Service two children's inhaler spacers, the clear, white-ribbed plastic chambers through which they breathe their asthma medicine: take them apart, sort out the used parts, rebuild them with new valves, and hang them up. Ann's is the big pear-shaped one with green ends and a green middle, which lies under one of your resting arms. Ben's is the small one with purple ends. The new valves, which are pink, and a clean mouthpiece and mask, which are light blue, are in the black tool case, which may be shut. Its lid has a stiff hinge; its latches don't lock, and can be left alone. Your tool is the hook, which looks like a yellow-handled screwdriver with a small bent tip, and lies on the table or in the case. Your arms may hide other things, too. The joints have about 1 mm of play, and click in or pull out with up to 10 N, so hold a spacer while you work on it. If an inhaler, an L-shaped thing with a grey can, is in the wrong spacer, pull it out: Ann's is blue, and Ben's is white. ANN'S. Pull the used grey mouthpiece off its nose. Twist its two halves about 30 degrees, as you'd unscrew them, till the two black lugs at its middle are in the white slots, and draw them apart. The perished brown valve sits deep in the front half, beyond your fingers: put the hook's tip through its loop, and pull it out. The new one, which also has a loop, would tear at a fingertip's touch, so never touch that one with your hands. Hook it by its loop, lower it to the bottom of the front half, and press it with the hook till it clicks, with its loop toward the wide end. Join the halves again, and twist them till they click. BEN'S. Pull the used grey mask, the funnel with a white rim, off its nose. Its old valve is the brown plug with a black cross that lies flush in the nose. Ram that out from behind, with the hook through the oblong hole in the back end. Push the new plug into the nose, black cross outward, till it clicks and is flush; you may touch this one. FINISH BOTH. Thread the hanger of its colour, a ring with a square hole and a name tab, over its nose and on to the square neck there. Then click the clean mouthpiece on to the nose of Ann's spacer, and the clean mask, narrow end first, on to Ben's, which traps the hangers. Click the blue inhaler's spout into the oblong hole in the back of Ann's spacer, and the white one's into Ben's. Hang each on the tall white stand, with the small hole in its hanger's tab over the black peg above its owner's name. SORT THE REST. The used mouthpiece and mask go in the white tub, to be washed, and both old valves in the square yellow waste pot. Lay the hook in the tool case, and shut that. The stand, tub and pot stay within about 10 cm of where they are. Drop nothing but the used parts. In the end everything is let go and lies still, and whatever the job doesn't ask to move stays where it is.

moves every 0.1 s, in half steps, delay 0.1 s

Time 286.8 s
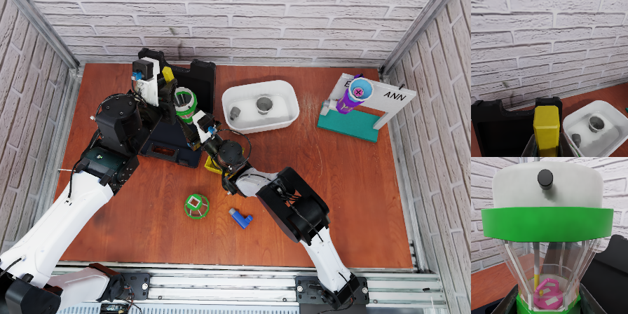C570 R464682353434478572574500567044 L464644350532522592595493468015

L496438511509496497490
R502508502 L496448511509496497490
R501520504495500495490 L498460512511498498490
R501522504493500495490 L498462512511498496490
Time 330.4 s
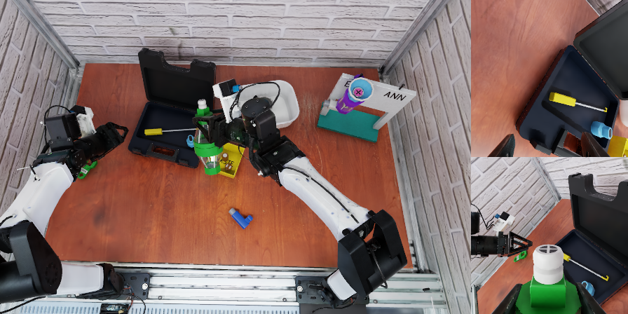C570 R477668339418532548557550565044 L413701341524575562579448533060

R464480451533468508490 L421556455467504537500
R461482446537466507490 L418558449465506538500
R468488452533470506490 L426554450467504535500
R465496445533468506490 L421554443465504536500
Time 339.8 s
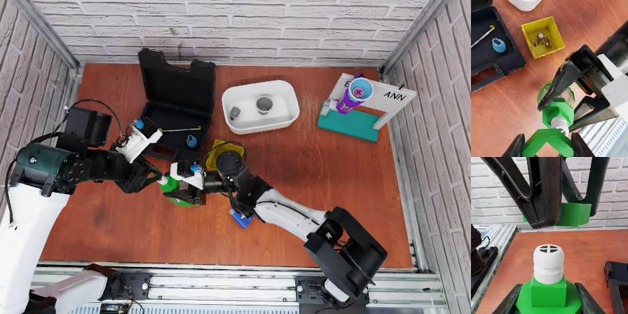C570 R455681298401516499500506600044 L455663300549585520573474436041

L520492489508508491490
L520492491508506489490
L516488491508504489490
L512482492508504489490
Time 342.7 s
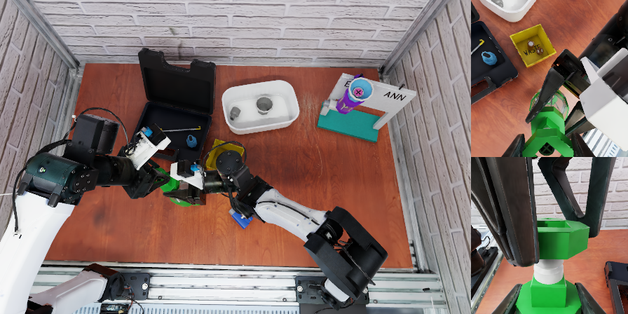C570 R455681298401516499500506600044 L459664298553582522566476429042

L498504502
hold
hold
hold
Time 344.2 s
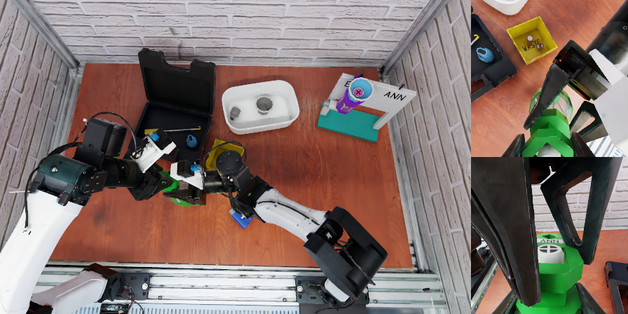C570 R455681298401516499500506600044 L461670298552583520565477428042

L504506501503496496490
L502504500505496497490
L502504498505496497490
L502504498505496497490
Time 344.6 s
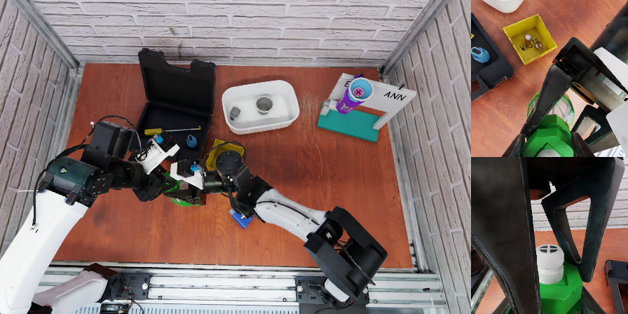C570 R455681298401516499500506600044 L462673298553583520565476427042

L500500500502494498490
L498494500
R498496498 L498492500
R498496498 L498492500
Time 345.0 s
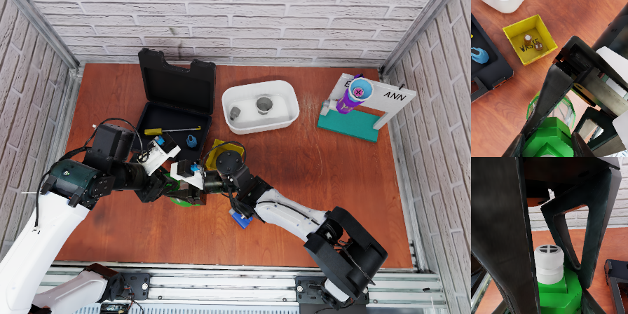C570 R455681298401516499500507600044 L462674298553582520565476428042

R498496500 L498492500
R498494500 L498492500
R498494500 L498492500
R498496500 L498494500
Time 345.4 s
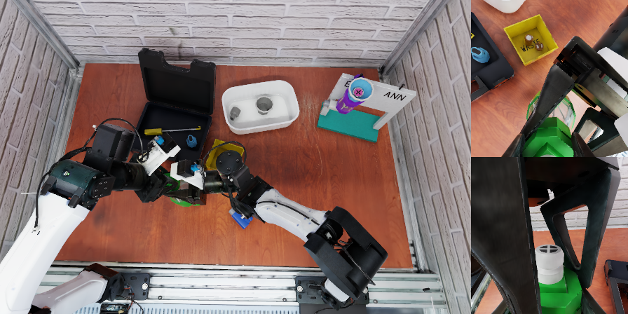C570 R455681298401516499500506600044 L462674298552582521566477429042

L498496500
hold
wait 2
L500500498500502500514
L500500498500502500511
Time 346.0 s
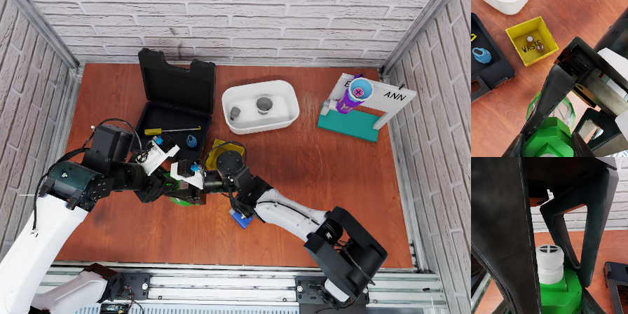C570 R455680298401515499500505600044 L462673298553582522566477429042

L500500498500502500510
hold
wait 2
L483476493
L468452486
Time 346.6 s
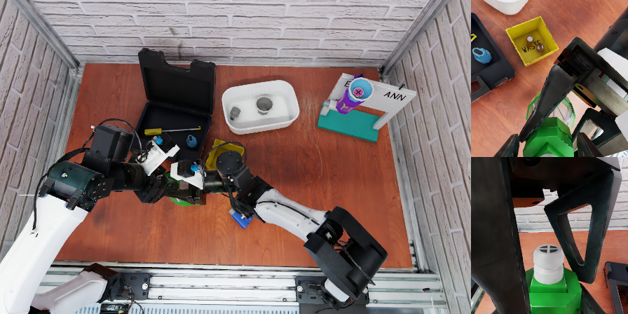C570 R455681298401515499500506600044 L462673298552582522566477429052

L455428482
L456428506500498500500
L461444525497498504500
R526500503497506493490 L473486550492496511500
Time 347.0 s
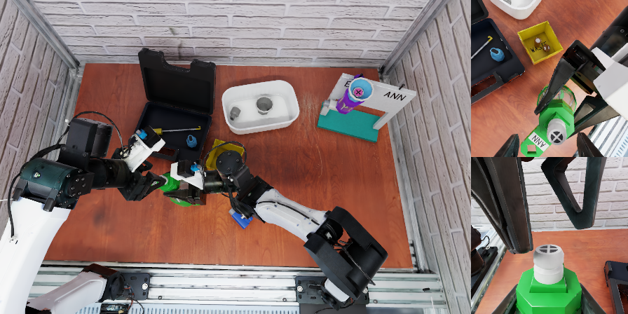C570 R455681298401516499500506600044 L454661300551582527569480430052

R552502507497512485490 L484522566489494514500
R570500506495518481490 L487538571489492516500
R581498511498522479490 L492542576495488517494
R582506517500524478490 L497540583501486514494
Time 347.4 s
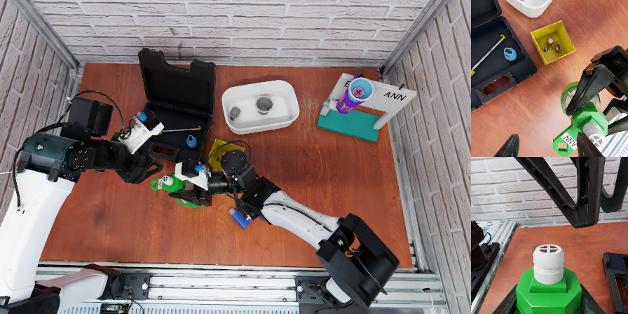C570 R460679298402521502503508600044 L453665308546586523571480432051

R580520516499524473490 L505544586506484513500
R559530513498518477490 L504530568504488509500
R559536513498518477490 L511536565506488509500
R561540513498520475490 L514544568506486509500
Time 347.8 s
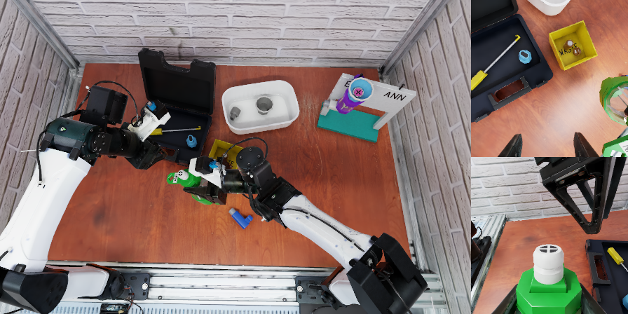C570 R470677300405529511513505599044 L454673318538589525576486436047

R572540515499524473490 L521558575506486509500
R561530513500520478490 L517556562503488509500
R557530512502520480490 L516566558501486508500
R556536514502520478490 L516570556500486510500
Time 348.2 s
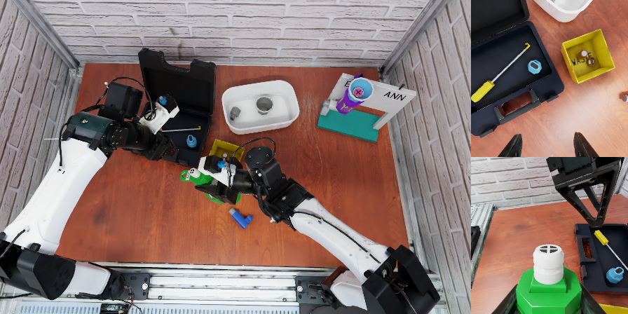C570 R477679302409536519521504598044 L457679326534590528578490438047

R562540515502522476490 L520582558500486510500
R552534513502518480490 L514568547499488508500
R537526507502512486490 L514572545499486508500
R524524502500508490490 L518572546501486508500
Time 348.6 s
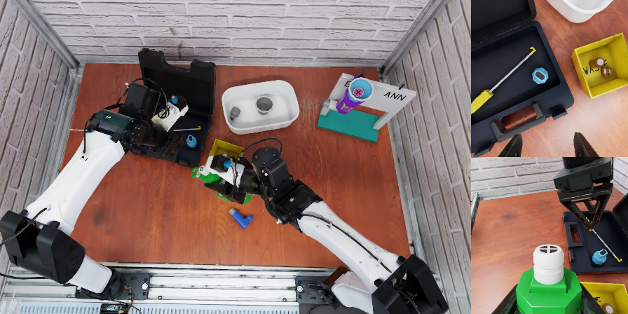C570 R483681305413543526529500596044 L460689332529591529581493441047

R520522500499506492490 L522582547500488510500
R518520499499504494490 L518576538498490510500
R516516499 L509570530499490508500
R514514499 L504558525499490508500
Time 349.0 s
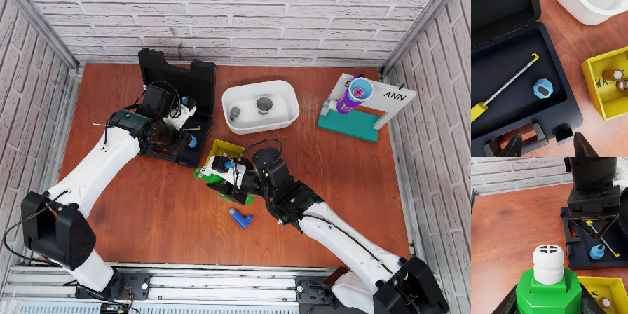C570 R485683305415545527530500595044 L464699337524592530583496444047

R508506499 L504556521499490506500
R504502501 L503554519497490508500
L503550515497492506500
L502546513497494506500
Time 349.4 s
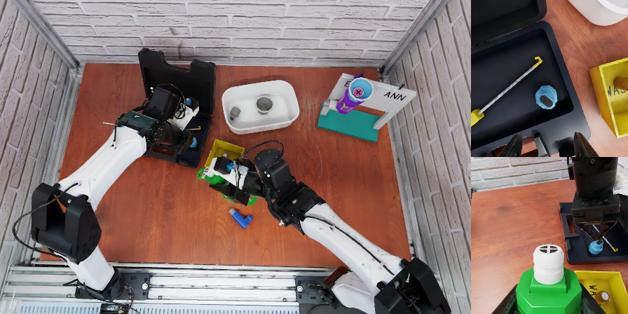C570 R486684305416546528531499595044 L464704339522593530584498446047

L500542510497494506500
L501542508495494505500
L501544506495494505500
L501544506495494505500
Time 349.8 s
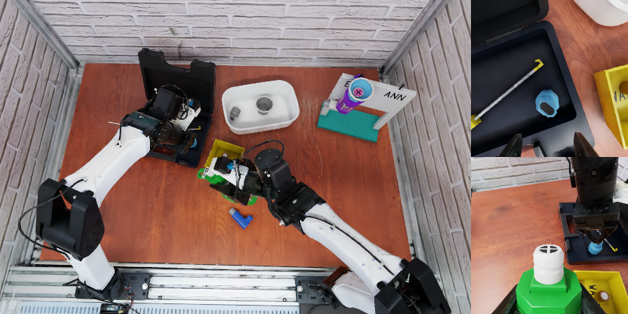C570 R486684305416546528531499595044 L465707340521593531585499447047

L499536506495494505500
L497532504495494503500
L497528504495496503500
L497526504497496504500
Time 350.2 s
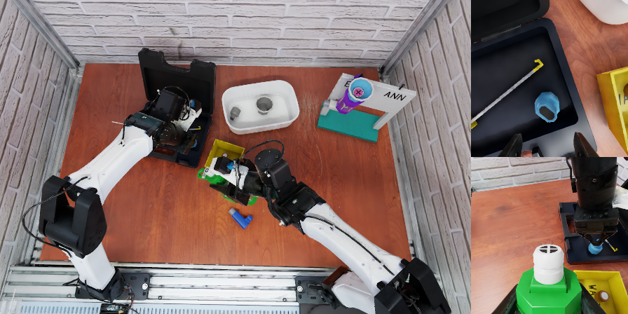C570 R486684305416546528531499595044 L465709341520593531585499447047

L498526502495496503500
L498526502495496503500
L498524500495496503500
L498514500
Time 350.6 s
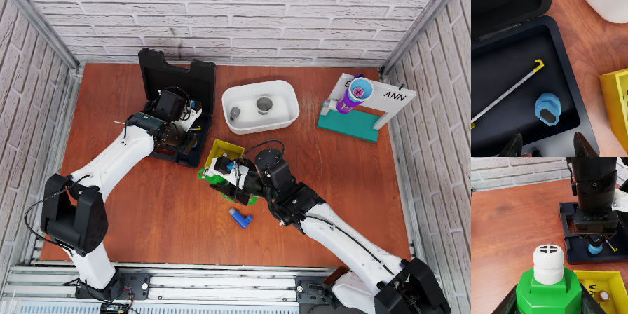C570 R486684305416546528531499595044 L465711341519594530585499448047

hold
hold
hold
hold
